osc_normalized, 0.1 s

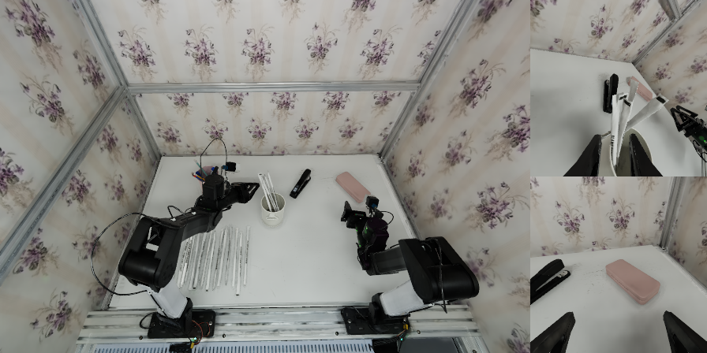R 364 -314 118, 98 -13 -17, -14 -99 -4, 84. L 423 83 176, 62 -75 -24, -51 -62 60, 26. Camera -126 51 877, 65 -1 -76, -2 -100 0

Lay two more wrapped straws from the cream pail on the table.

[0.000, 0.000, 0.000, 0.000, 0.000, 0.000, -1.00, 0.040, -0.045, -0.014, 0.000, 0.000, 0.000, 0.37]
